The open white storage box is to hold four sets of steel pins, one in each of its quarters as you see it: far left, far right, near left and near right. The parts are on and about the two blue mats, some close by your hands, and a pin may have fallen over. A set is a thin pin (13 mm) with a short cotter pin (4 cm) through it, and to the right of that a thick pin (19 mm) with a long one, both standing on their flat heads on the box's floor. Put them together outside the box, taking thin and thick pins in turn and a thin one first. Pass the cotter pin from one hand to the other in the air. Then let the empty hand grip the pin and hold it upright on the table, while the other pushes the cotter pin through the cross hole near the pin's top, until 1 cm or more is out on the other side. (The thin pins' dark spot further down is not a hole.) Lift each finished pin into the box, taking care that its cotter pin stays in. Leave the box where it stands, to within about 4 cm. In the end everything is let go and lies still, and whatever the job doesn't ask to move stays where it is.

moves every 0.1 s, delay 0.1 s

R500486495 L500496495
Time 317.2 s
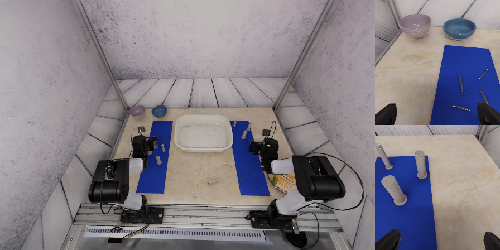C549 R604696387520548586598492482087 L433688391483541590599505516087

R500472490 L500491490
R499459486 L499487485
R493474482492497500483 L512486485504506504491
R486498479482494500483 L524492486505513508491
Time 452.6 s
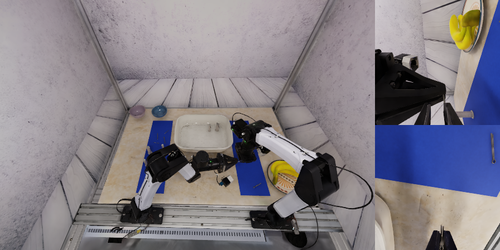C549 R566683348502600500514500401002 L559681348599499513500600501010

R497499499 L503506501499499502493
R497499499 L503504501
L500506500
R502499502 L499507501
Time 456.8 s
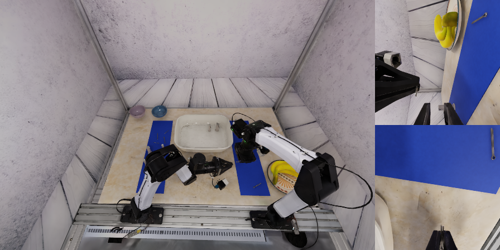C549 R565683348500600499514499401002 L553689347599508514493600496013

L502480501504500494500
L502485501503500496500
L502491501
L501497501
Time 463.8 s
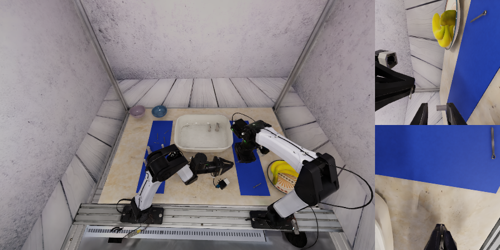C549 R565682348499600499514499401002 L555690347598510515491599494019

L510474501506501491500
L510476501505501492500
L510477501505501492500
L509477500505500492500
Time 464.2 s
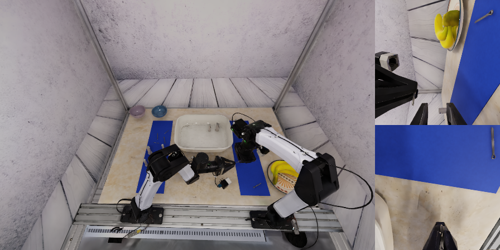C549 R565682348499600499514499401002 L557689348599508514492600495019

L507477500505500492500
L506477500505500493500
L505476501505500493500
L504475501506500492500
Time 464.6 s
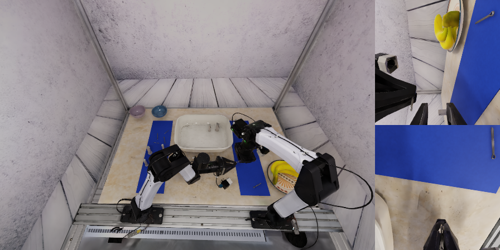C549 R565682348499600499514499401002 L558690348599509514492600495019

L504474501506501492500
L504474501506501491500
L504475500506501492500
L502478499505501493500
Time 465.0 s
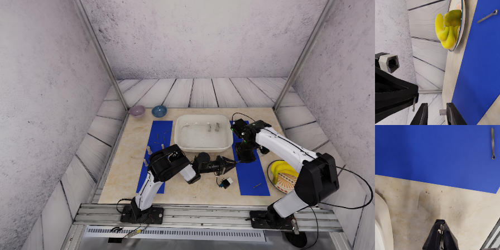C549 R565682348499600499514499401002 L559688348599507514493600496019

L501484499504501495500
L501487499503501496500
L500488499503500496500
L500489499503500497500
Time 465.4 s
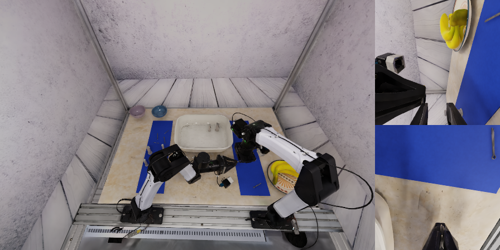C549 R565682348499600500514500401002 L559687348599505514496600497019

L500490499502500497500
R500502500 L500490499502500497500
R500502500 L500491499502500497500
R500502500 L500491499502500497500
R500502500 L500491499502500498500
R500502500 L500491499
R500502500 L500492499
R500502499 L500492499
R500502500 L500492499
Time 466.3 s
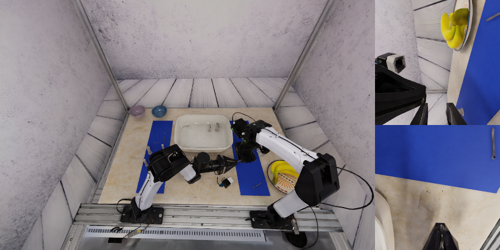C549 R565682348499600500514500401002 L559686348599504515496600498019

R500502500 L500492499
R500502500 L501493500
R500502500 L501493500
R500502500 L501493500
R501502500 L501494500
R501502500 L501494500
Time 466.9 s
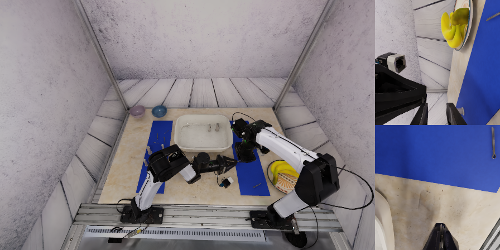C549 R565682348499600500514500401002 L559686348599504515496600498019

R500502500 L501494500
R500502499 L501494499
R500502500 L501494500
R501502500 L501494500
R501502500 L501494500
R501502500 L501495499
R500502500 L501495500
R500502500 L501495500
R500502500 L501495500
R501502500 L501496500
R501502500 L501497500
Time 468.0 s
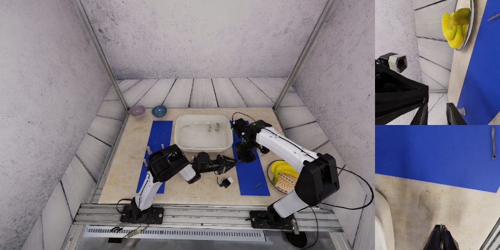C549 R565682348499600500514500401002 L559685348599504515496600499019

R500502500 L501498500
R500502500
R500502500
R501502500
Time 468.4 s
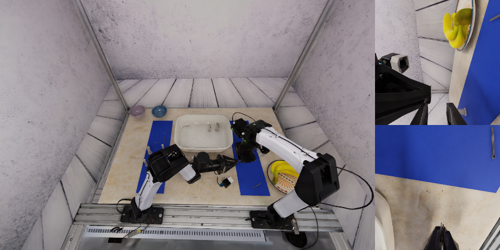C549 R565682348499600500514500401002 L559685348599503515497600499019

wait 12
L497502500
L495503500
L490504499
L486505498
L479507497
L475509496
L464510496498500503495
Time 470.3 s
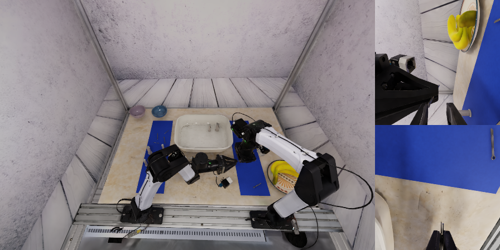C549 R565683348500600499514499401002 L558679347599495513505600504019

R499497499 L454536498491498513495
R499494499 L454554500487497519500
R506508500 L454555500485497520500
R512521501 L453552498486498519500
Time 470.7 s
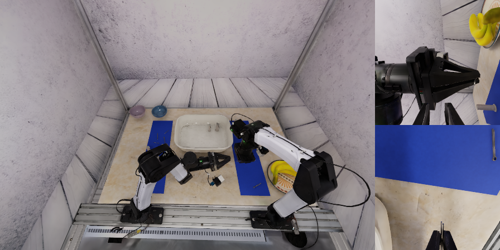C549 R565684348501600498514498401002 L546670346598485511513598512015

R515527501 L455550497486498518500
R515530506 L469550498486498517500
R513531510504499502500 L482551498486498516500
R512529510504498502500 L490552498486498516500
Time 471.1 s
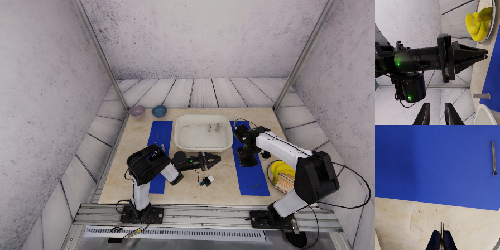C549 R571694347501600496512496401002 L536669345599488511511599512015

R513532510504498502500 L490553500485497516500
R512533511503498502500 L490553501485497516500
R512533510502498502500 L490553501485496516500
R507523510502498501500 L492550502486496515500
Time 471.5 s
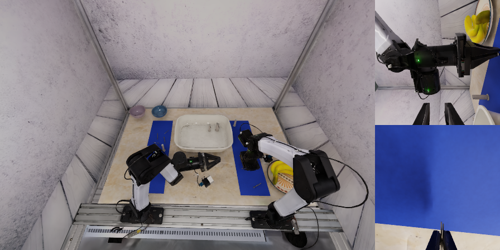C549 R576704347501600497512497401002 L535671344599489510510599511015

R502515509503497502500 L496543503488497514500
R498511507503497502500 L498537505489498512500
R498511504 L499531505490498511500
R499510502 L500528503491498510500
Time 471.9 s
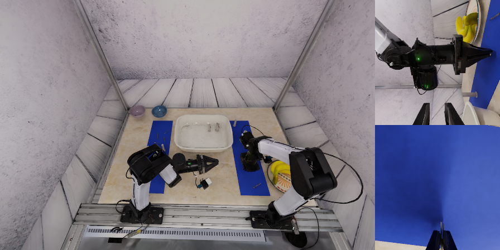C549 R578709349500600499513499401002 L534676344599494512505600507015

R499509502 L500523501492499508500
R499508501 L501519500493500507500
R499507500 L501514499495500505500
R499506500 L501509499496500503500
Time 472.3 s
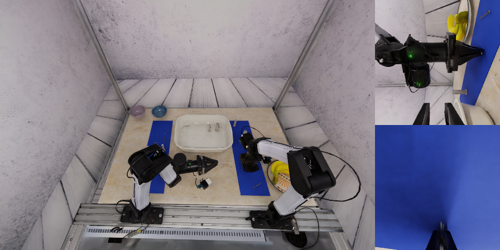C549 R578711350500600500514500401002 L533680345599500514499600502015

R499506500499500501519 L501505499
R499506500499500501519 L500502499
R499505499499500500512
R499503499 L500498499
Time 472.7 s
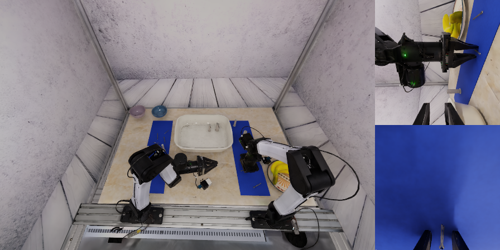C549 R578712350500600500514500401020 L533683345599503514497600500015

R499502499 L500498499
R500502499 L500498499
R500498499 L500498500
R501494499 L500498500
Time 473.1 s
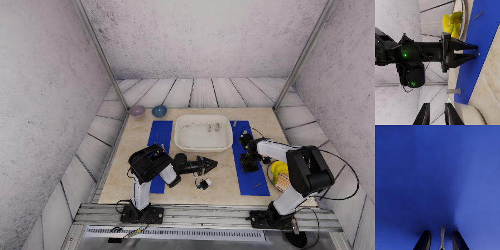C549 R578712350500600500514500401021 L533683345599503514497600499015

R501491499 L500497500
R502488499 L501498500
R503485499 L501498500
R503483501 L500498500
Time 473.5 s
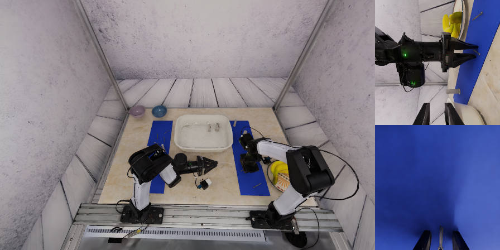C549 R578712349500600499513499401021 L533683345599503514497600499015

R501482503 L500498500
R500484504
R500486503
R500488503
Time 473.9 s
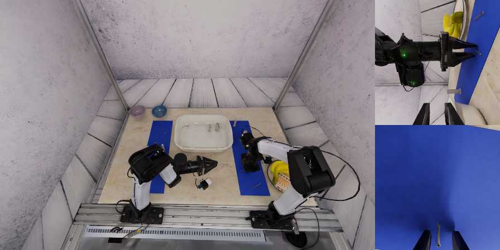C549 R579711349501600497513497401021 L533682345599503514497600499015

R500488504
R499488504
R499490504
R499494502
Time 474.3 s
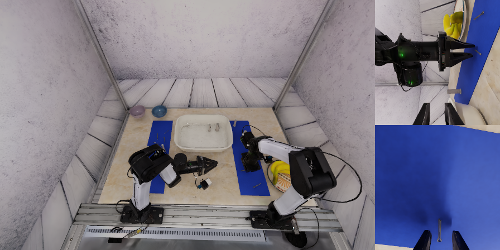C549 R579709349500600499513499401021 L533682345599503514497600499015

hold
hold
hold
hold
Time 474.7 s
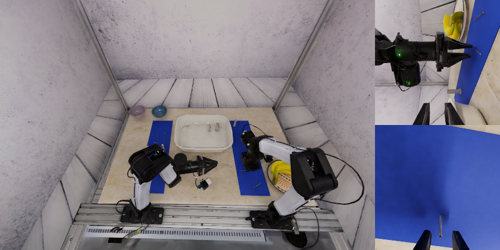C549 R579708349500600499514499401021 L533682345599503514497600499015

hold
R499505501500501501500
R499510500
R499513500
R499516500
R500518497
R500519496
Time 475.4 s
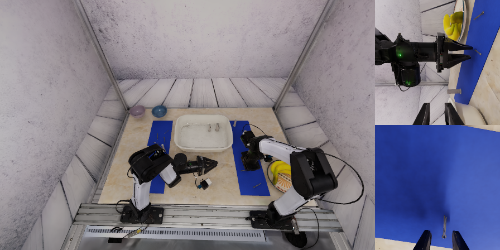C549 R578708351500600501514501401021 L533682345599503514497600499015

R500517496
R500516497
R500514497498501500495
R500513496498501500495
